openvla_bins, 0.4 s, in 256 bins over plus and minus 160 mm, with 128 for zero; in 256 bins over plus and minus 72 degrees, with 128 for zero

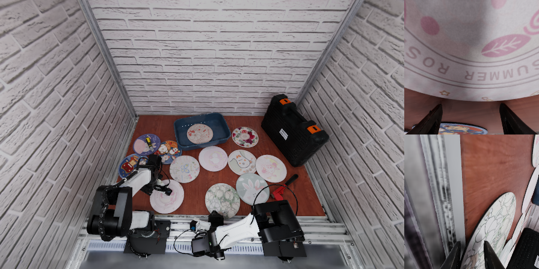R 61 399 802, 0 -14 99, 1 -99 -14, 28. L -279 277 892, -27 48 84, -43 72 -55, 70. Camera 886, 1 -63 -78

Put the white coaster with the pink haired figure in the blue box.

159 122 131 130 131 126 48 128 128 128 128 128 128 187
